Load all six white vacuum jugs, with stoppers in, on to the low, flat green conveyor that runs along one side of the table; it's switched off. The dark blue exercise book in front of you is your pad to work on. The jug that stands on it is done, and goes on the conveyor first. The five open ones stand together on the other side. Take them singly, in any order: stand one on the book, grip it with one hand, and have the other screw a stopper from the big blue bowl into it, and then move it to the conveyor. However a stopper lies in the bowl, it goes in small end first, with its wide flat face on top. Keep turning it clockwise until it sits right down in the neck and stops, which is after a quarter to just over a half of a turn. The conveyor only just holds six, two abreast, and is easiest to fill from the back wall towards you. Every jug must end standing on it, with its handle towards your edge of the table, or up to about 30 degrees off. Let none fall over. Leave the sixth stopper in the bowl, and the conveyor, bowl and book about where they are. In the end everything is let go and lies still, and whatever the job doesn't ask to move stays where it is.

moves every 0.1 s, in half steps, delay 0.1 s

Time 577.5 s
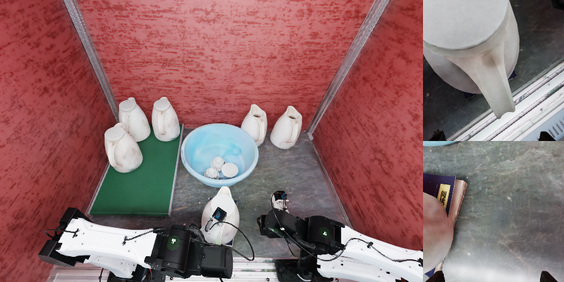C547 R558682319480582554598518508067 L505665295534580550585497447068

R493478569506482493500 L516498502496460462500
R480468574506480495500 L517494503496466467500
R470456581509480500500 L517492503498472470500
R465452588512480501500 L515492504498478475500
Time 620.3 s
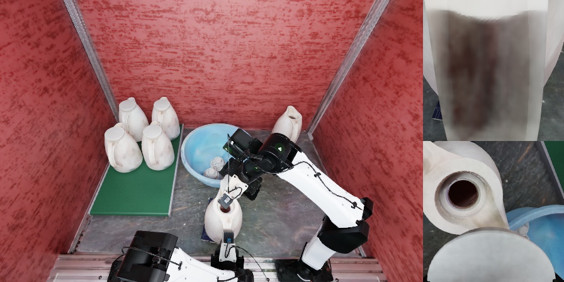C547 R521646329476596517421470554076 L518689299503555583600498498024

R498498461500472500490
R499498463500476500490
R501496467498478501490
R503496472498484501490
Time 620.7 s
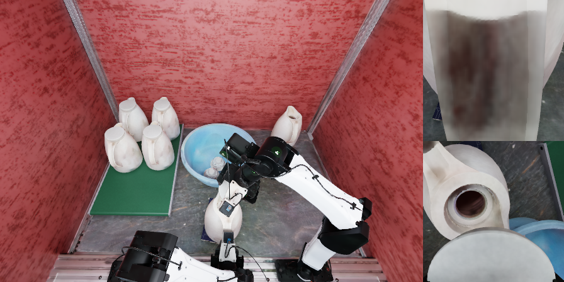C547 R520647325476596515415472544076 L517689299503555583600498497024

R503500472496486502490
R502502471496484500490
R502504471496486500490
R505500476496488502490
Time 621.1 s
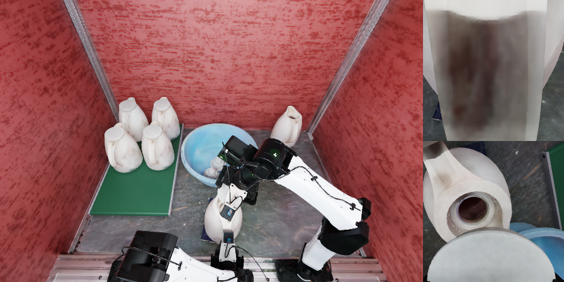C547 R519647324476596514412472539076 L517689299503555583600498497024

R506500480496492502490
R507496482496494502490
R505494482497496503490
R506494484497496503490
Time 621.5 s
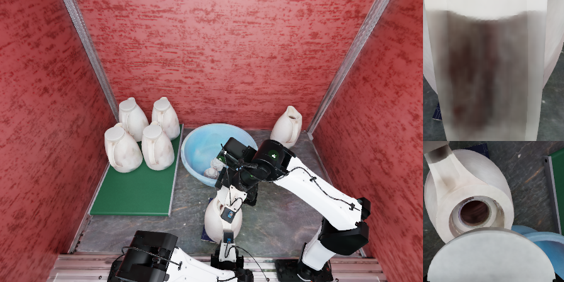C547 R519648323477596513411473537076 L517689299503555583600498497024

R506494484497496503490
R507494486
R506492489
R503494492
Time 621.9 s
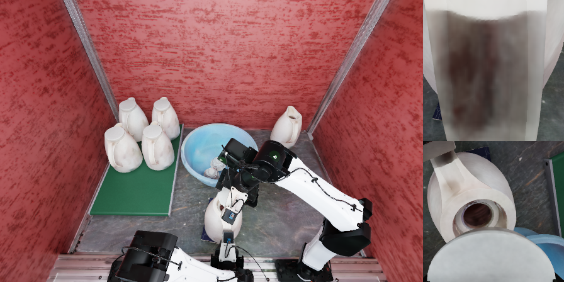C547 R520647322475596512411473536076 L517689299503555583600498497024

hold
hold
hold
hold
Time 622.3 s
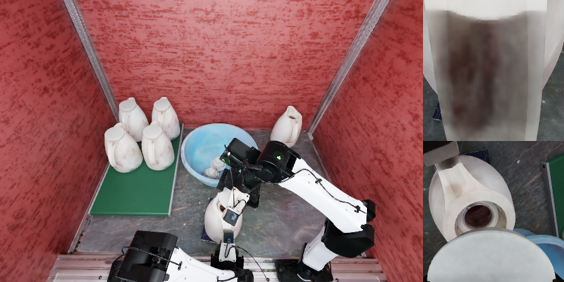C547 R520647321474596511411472536076 L517689299503555583600498497024

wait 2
R499508503497500497490
R497516503496502495490
R494530505493502490490
R488544508492500486490
R487554510490500483490
R489558509489500481490
R492552508490500483490
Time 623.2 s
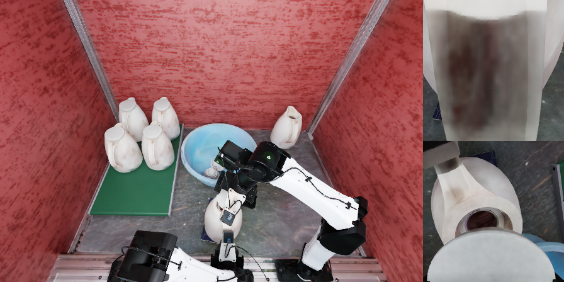C547 R519653322481598507409480537076 L517689299503555583600498498024

R495546504491500484490
R497534503493500490490
R497530503493500490490
R497528503496500491490
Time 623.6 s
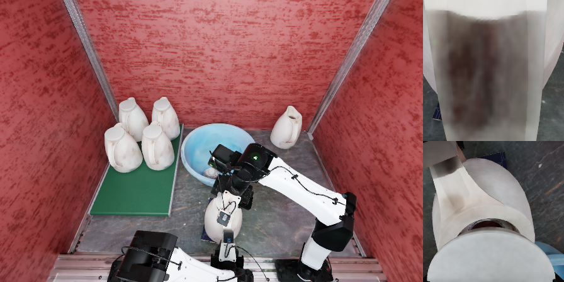C547 R518658322487599504408486537076 L517689299503555583600498498024

R495526504496500491490
R497526503496500491490
R495526504496500491490
R496524506497502493490
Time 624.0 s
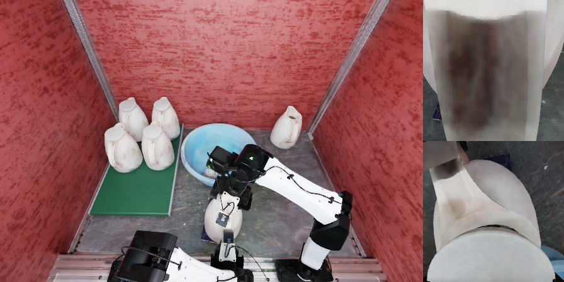C547 R518660322489599502408489537076 L517689299503555583600498498024

R496522506497502493490
R496518506498502495514
R496514506498502496514
R496512506498502496513
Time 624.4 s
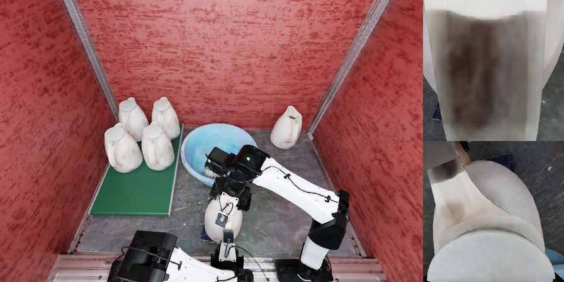C547 R518661322491600501408491537088 L517689299503555583600498498024

R498512505
R498512505
R500508504
R499500503503500497500
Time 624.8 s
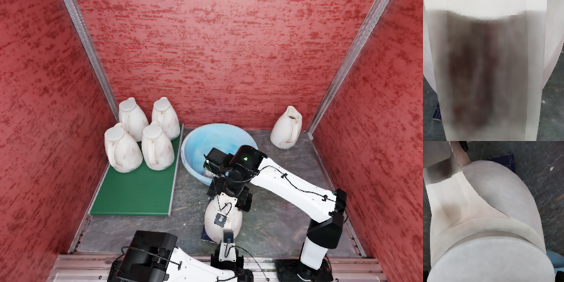C547 R518663322492600501408492537089 L517689299503555583600498498024

R499494503506500493500
R498490505507502490500
R498484505509502490500
R504486505508502492500
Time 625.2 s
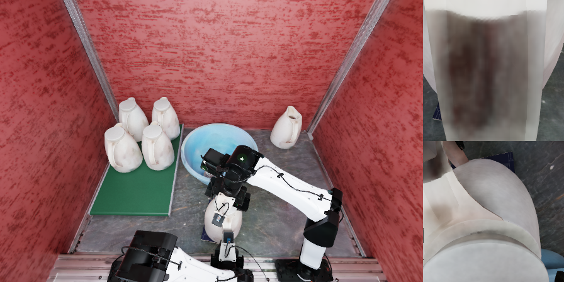C547 R516663323494600502407494537089 L517689299503555583600498498024

R508488503506502493500
R508490503505502496500
R505490502
R505490502
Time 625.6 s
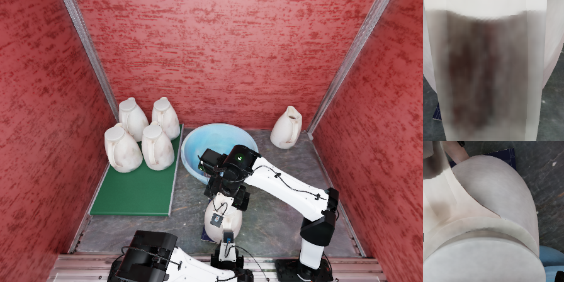C547 R516662323496600504407495537089 L517689299503555583600498498024

R504492500
R504496500
R504498498
R504500498
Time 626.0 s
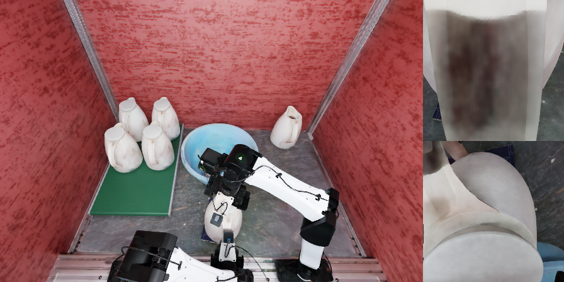C547 R516661323496600506408495538089 L517689299503555583600498498024

R505500498
R505502498
R505502498
R504502498
R504502498
R505502498
R505502498
R505502496
R506502495
R506502493
R508502492
R506500493
R506500493
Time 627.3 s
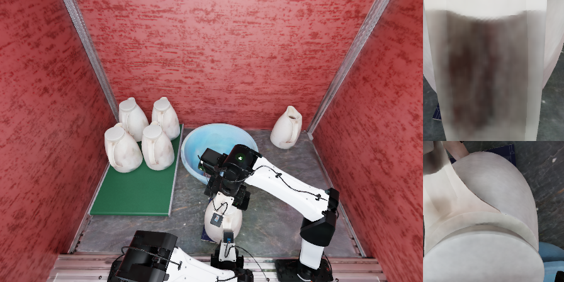C547 R517661323497600505408495538089 L517689299503555583600498498024

R504498494
R505498496
R505496496
R503496497
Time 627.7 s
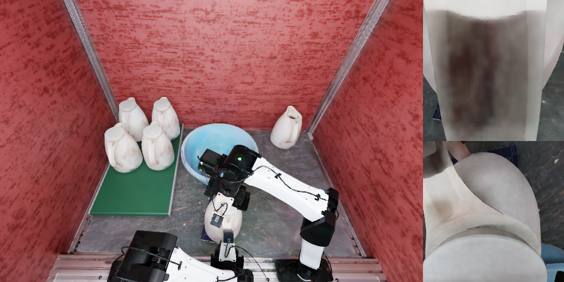C547 R517662323498600505407496538089 L517689299503555583600498498024

R503494497500500500469
R501492497501500502469
R502492499501500502481
R502494499501500502481
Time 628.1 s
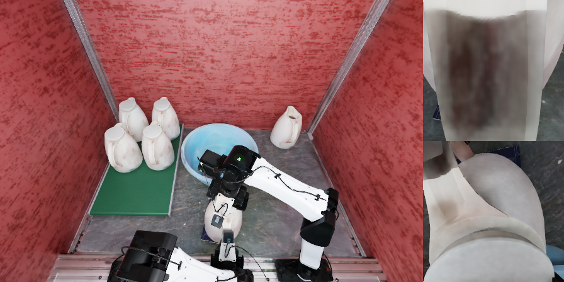C547 R517662322499600504407497538077 L517689299503555583600498498024

R502494499501500502481
R502500499500500500490
R502506499497500497490
R502508499
R502516499495500494490
R502522499494500492490
